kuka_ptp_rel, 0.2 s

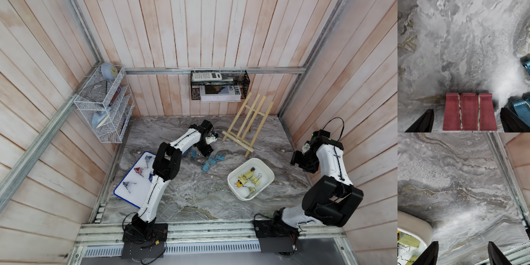R joints -30 85 71 -67 0 0, 248 -451 139, 13 -8 -99, -50 -86 0, 60. L joints -33 139 118 -58 6 21, 430 12 18, 12 -19 -97, -81 -59 1, 74. Camera -121 65 884, 63 -2 -78, -3 -100 0

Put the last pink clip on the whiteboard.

R: GRIP(60.5)
L: PTP_REL {A1 0.00, A2 0.00, A3 -0.03, A4 0.05, A5 0.00, A6 0.00}
L: GRIP(34.2)
